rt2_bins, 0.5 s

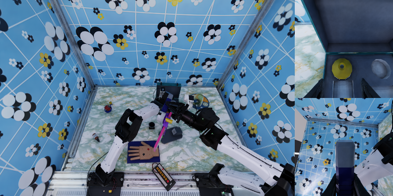R 270 -30 359, 59 80 7, 12 0 -99, 25. L 515 -38 83, 78 -8 -62, -9 -100 2, 59. Camera -119 67 883, 64 0 -77, 1 -100 0

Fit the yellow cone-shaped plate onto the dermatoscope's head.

0 128 128 128 128 128 128 255 128 128 128 128 129 128 89
